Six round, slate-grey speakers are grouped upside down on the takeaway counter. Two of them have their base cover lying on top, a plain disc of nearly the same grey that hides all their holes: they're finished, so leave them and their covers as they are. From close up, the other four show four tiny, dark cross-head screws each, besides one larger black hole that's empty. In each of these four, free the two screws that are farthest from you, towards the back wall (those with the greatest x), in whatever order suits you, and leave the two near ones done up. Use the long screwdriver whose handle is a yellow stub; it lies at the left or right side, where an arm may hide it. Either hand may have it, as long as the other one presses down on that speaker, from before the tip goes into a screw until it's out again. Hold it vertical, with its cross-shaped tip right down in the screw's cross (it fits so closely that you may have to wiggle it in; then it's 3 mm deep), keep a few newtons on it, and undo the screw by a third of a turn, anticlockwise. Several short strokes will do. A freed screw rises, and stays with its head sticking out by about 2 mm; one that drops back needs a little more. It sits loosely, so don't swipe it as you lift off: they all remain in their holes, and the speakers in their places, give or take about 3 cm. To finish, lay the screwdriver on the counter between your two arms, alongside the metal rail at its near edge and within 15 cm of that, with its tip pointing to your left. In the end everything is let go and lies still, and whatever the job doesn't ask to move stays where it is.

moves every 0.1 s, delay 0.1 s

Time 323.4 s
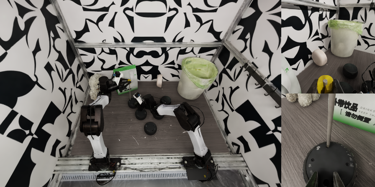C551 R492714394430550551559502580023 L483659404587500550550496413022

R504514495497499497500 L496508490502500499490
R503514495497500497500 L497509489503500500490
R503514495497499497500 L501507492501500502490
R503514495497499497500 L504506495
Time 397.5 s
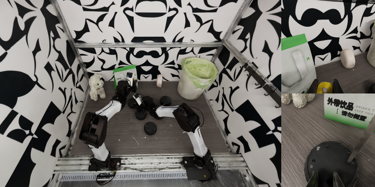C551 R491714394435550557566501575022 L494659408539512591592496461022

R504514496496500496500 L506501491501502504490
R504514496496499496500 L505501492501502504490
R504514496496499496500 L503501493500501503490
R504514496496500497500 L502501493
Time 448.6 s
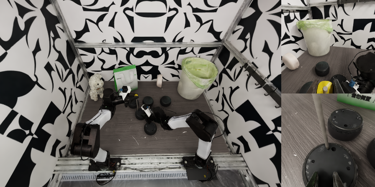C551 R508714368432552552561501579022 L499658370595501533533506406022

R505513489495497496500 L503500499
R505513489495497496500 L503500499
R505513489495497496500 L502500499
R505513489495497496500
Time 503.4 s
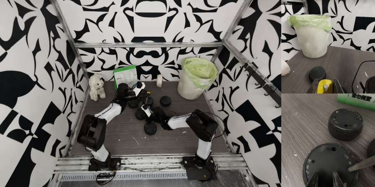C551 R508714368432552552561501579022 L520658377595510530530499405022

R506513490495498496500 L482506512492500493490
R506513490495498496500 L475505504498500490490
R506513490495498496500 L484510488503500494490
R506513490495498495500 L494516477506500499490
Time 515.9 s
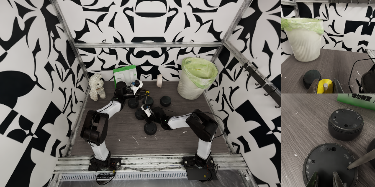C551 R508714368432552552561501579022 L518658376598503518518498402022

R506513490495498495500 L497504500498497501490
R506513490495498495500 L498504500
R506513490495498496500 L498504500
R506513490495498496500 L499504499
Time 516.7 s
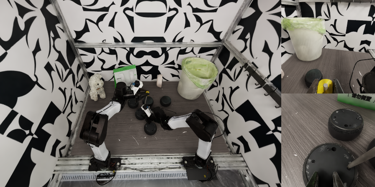C551 R508714368432552552561501579022 L517658376598503521521499402022

R506513490495498496500 L500504499
R506513490495498496500 L500503499
R506513490495498495500 L500503500
R506513490495498495500 L500503500
R506513490495498496500 L500503500
R506513490495498496500 L500503500
R506513490495498496500 L500503501
R506513490495498495500 L500503501
R506513490495498495500 L500503500
R506513490495498496500 L500503500
R506513490495498496500 L500503500
R506513490495498496500 L500503500
R506513490495498495500 L500492501503500499490
R506513490495498495500 L500482501508500498490
R506513490495498496500 L500471501512500497490
R506513490495498496500 L499461501517500496490
R506513490495498496500 L499462501517500496490
R506513490495498496500 L499462501516500496490
R506513490495498496500 L499462501516500496490
R506513490495498495500 L499462501516500496490
R506513490495498496500 L499462501516500496490
R506513490495498495500 L499462501516500496490
R506513490495498495500 L495467498513498496490
R506513490495498496500 L491476493508496496490
R506513490495498495500 L490487492504496497490
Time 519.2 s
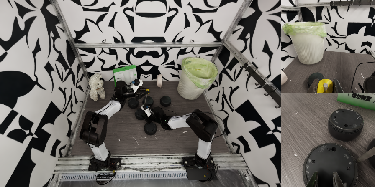C551 R508714368432552552561501579022 L517652376598500521521504402022

R506513490495498495500 L493499493502497498490
R506513490495498496500 L496507497501497498490
R506513490495498496500 L497510498
R506513490495498495500 L496509498501497499490
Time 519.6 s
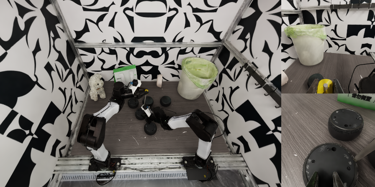C551 R508714368432552552561501579022 L515653374597499523523502403022

R506513490495498495500 L496507499
R506513490495498496500 L496507499502498499490
R506513490495498496500 L497504499502498499490
R506513490495498496500 L498502499503498499490
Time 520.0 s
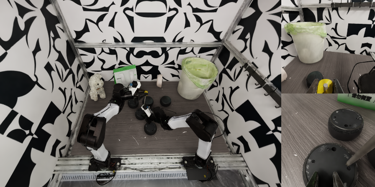C551 R508714368432552552561501579022 L515655374597499523523500403022

R506513490495498495500 L499501500503498499490
R506513490495498495500 L499500500503498499490
R506513490495498496500 L499500500503498499490
R506513490495498496500 L499501499503499500490
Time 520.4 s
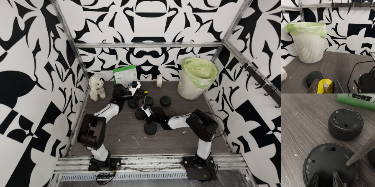C551 R508714368432552552561501579022 L515655374597499524524501403022

R506513490495498495500
R506513490495498495500
R506513490495498496500 L499498500
R506513490495498496500
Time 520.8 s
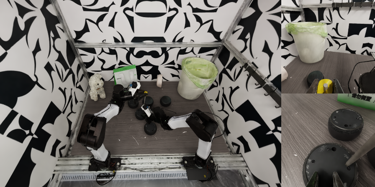C551 R508714368432552552561501579022 L515656374597499525525501403022

R506513490495498495500
R506513490495498495500 L502501504498499499490
R506513490495498495500 L504504509495498499490
R506513490495498496500 L506505509495498499490
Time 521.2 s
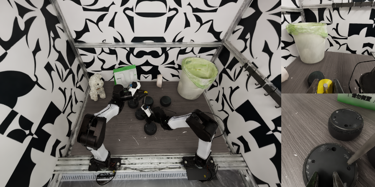C551 R508714368432552552561501579022 L514655374597498525525502403022

R506513490495498496500 L509508507495499499490
R506513490495498495500 L508508506496500500490
R506513490495498495500 L507508505496501500490
R506513490495498495500 L507507503496501500490
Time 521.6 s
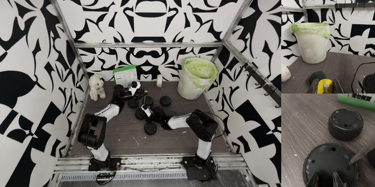C551 R508714368432552552561501579022 L515656376596498528528501404022

R506513490495498495500 L506506503496501500490
R506513490495498496500 L506506503496501500490
R506513490495498496500 L506506503496501500490
R506513490495498495500 L506506503496501500490
R506513490495498495500 L504505502
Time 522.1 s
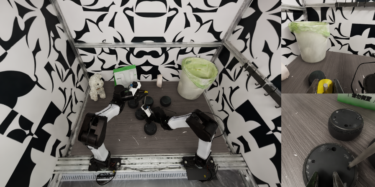C551 R508714368432552552561501579022 L516658376596499527527498404022

R506513490495498496500 L502507502496500501490
R506513490495498495500 L501513501494500502490
R506513490495498496500 L504510504493501502490
R506513490495498496500 L507507507491502503490
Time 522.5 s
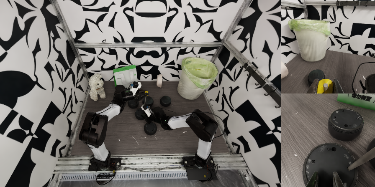C551 R508714368432552552561501579022 L516659377596500528528497404022

R506513490495498495500 L497504509493502498490
R506513490495498495500 L486501507495501493490
R506513490495498495500 L484506494501500493490
R506513490495498496500 L486511481506500496490
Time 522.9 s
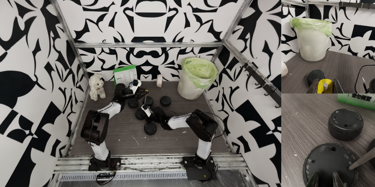C551 R508714368432552552561501579022 L514659380596497529528491405022

R506513490495498496500 L502516474506501505490
R506513490495498495500 L513522476503501513490
R506513490495498496500 L519519490496502515490
R506513490495498496500 L520516502489502514490
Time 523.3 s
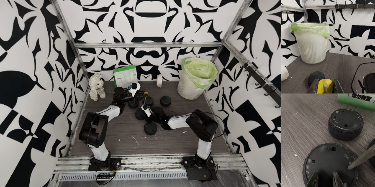C551 R508714368432552552561501579022 L517659374596498527527502404022

R506513490495498496500 L506509517486501506490
R506513490495498495500 L493503523486501498490
R506513490495498495500 L480505514492500492490
R506513490495498496500 L470504504498500488490
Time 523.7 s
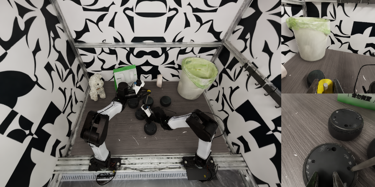C551 R508714368432552552561501579022 L518658381596502527528493404022

R506513490495498496500 L480511486504500493490
R506513490495498495500 L493516474508500499490
R506513490495498495500 L510521473505501509490
R506513490495498495500 L521525478500501516490
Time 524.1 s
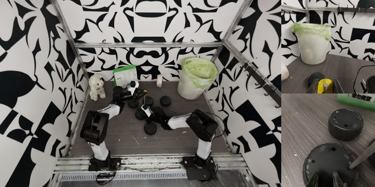C551 R508714368432552552561501579022 L514658376596494528528498404022

R506513490495498496500 L523521493492501515490
R506513490495498496500 L519516507486502512490
R506513490495498495500 L502511515484501504490
R506513490495498495500 L490509517487501498490
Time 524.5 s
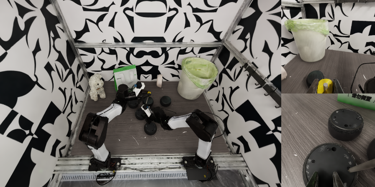C551 R508714368432552552561501579022 L521658377596504527527498404022

R506513490495498496500 L483507514490500495490
R506513490495498496500 L485506510492501496490
R506513490495498496500 L486507501497501497490
R506513490495498495500 L489505492502501498490
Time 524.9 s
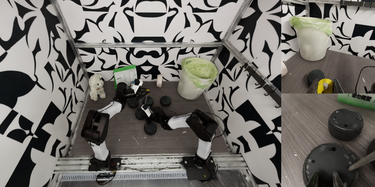C551 R508714368432552552561501579022 L517658381596501528528490405022

R506513490495498495500 L489506488504501498490
R506513490495498495500 L490506487504501498490
R506513490495498495500 L494503489504501500490
R506513490495498496500 L498502490503501502490
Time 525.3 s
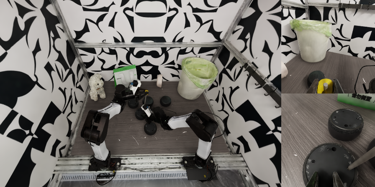C551 R508714368432552552561501579022 L516659379596497528528494404022

R506513490495498495500 L501501491503501503490
R506513490495498495500 L501500490503501503490
R506513490495498496500 L500500491503501503490
R506513490495498496500 L499500493502501502490
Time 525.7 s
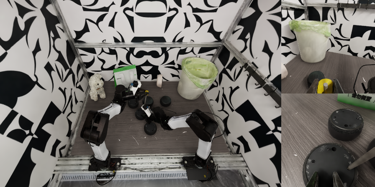C551 R508714368432552552561501579022 L517659378596498527527495404022

R506513490495498496500 L498500494
R506513490495498496500 L498500494
R506513490495498495500 L498500494
R506513490495498495500 L498500494
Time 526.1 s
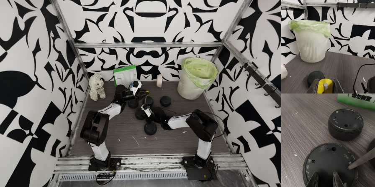C551 R508714368432552552561501579022 L517659378596498527527496404022

R506513490495498496500 L498500495
R506513490495498495500 L498501496
R506513490495498495500 L498501497
R506513490495498496500 L499501498
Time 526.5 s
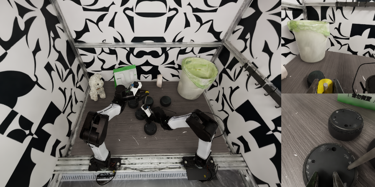C551 R508714368432552552561501579022 L517658377596499527527498404022

R506513490495498496500
R506513490495498496500
R506513490495498495500
R506513490495498495500 L498505501498499500490
R506513490495498496500 L496509501498498499490
R506513490495498495500 L495513503497490499490
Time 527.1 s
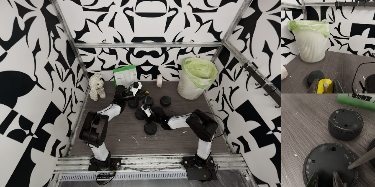C551 R508714368432552552561501579022 L517658376596498527527499404022

R506513490495498495500 L494518506496482500490
R506513490495498496500 L493520509494474501490
R506513490495498496500 L493522513493470502490
R506513490495498495500 L494524514493468503490
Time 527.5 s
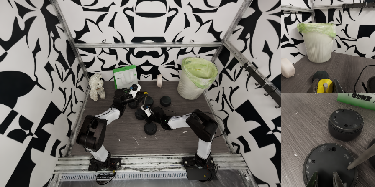C551 R508714368432552552561501579022 L515658375590496544544501410022

R506513490495498495500 L493526515492466504490
R506513490495498495500 L492527514492466504490
R506513490495498496500 L491527514492465505490
R506513490495498496500 L490527513492465505490
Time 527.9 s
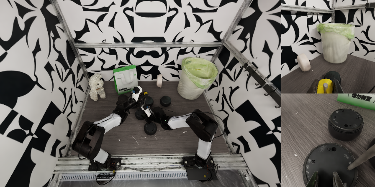C551 R508714368432552552561501579022 L515658376573495568568501427022

R506513490495498496500 L489526512492465506490
R506513490495498495500 L488526511493465506490
R506513490495498495500 L486525510494464506490
R506513490495498496500 L485523508494464505490
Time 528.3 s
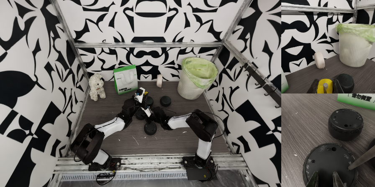C551 R508714368432552552561501579022 L515658376550496586587502450022

R506513490495498496500 L485522508495464505490
R506513490495498496500 L486520508495464505490
R506513490495498495500 L488519508496464505490
R506513490495498495500 L489518507496465505490
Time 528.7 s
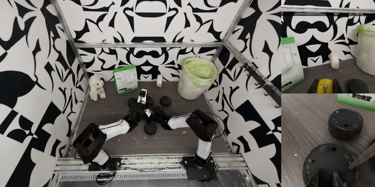C551 R508714368432552552561501579022 L514658376522496597597501478022

R506513490495498496500 L489517506497466505490
R506513490495498496500 L493517505497472505490
R506513490495498495500 L498516505497478505490
R506513490495498495500 L499513504497485503490
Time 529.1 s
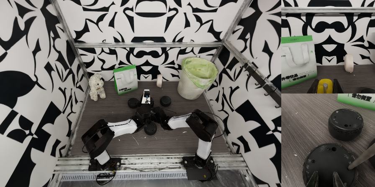C551 R508714368432552552561501579022 L514658377497495600600502503022

R506513490495498495500 L498509503498490502490
R506513490495498496500 L499507503499494501490
R506513490495498496500 L500504503500495500490
R506513490495498495500 L498460501505496494490
